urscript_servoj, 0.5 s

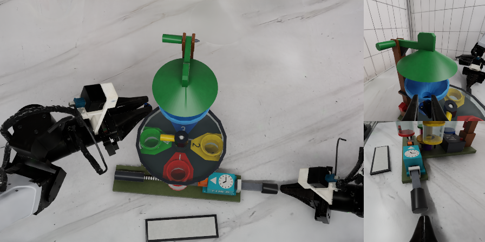R joints -22 95 24 -29 -66 -102, 198 -218 26, 26 87 -41, 96 -28 1, 0. L joints -18 82 26 56 47 0, 302 74 216, 41 -91 0, -91 -41 -1, 15. Camera -10 16 853, 41 -1 -91, -1 -100 1
servoj([-0.3844, 1.6617, 0.4242, -0.5117, -1.1437, -1.7773]) # right
rq_move(255) # right
servoj([-0.3150, 1.4239, 0.4615, 0.9757, 0.8197, 0.0004]) # left
rq_move(215) # left

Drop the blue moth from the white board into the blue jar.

servoj([-0.3627, 1.4735, 0.4947, 0.9855, 0.7681, -0.0037]) # left
rq_move(232) # left
